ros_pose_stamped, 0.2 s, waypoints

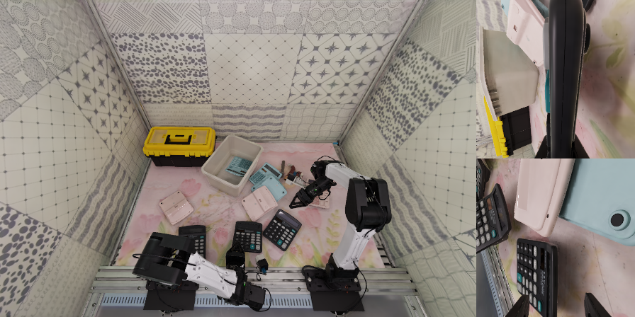R 279 -190 83, -25 67 -70, 61 -45 -65, 48. L 100 58 75, 89 -11 -45, -45 -1 -89, 17. Camera -116 55 883, 64 1 -77, 1 -100 0
right_pose: {position: {x: 0.2789, y: -0.1904, z: 0.0828}, orientation: {x: -0.853, y: -0.350, z: -0.010, w: 0.387}}
right_gripper: {position: 0.0479}
left_pose: {position: {x: 0.1000, y: 0.0584, z: 0.0747}, orientation: {x: -0.586, y: 0.618, z: -0.404, w: 0.334}}
left_gripper: {position: 0.0168}

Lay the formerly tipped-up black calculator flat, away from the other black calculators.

right_pose: {position: {x: 0.2657, y: -0.1889, z: 0.0867}, orientation: {x: -0.850, y: -0.330, z: 0.020, w: 0.410}}
right_gripper: {position: 0.0482}
left_pose: {position: {x: 0.1056, y: 0.0668, z: 0.0818}, orientation: {x: -0.553, y: 0.620, z: -0.412, w: 0.374}}
left_gripper: {position: 0.0000}
